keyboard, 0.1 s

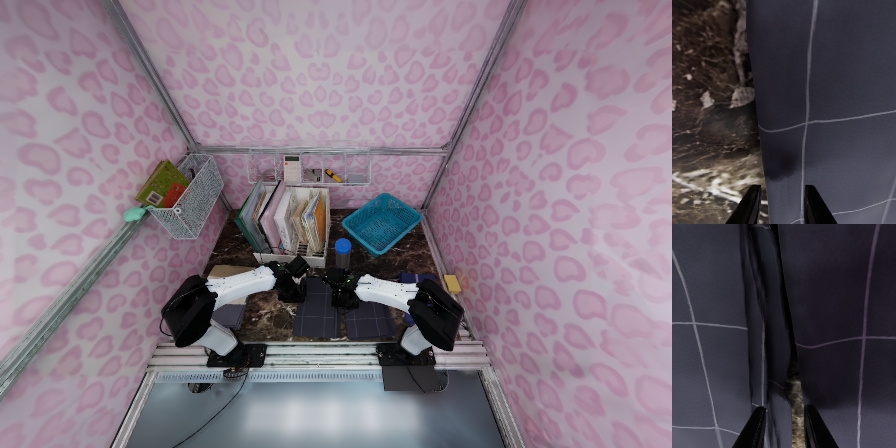R 16 843 289, -15 98 10, 99 16 -6, 26. L -155 844 306, 17 99 -1, 98 -17 -5, 29. Camera 884, -1 76 64, 100 1 0

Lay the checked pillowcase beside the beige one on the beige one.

R> f3 L> f3
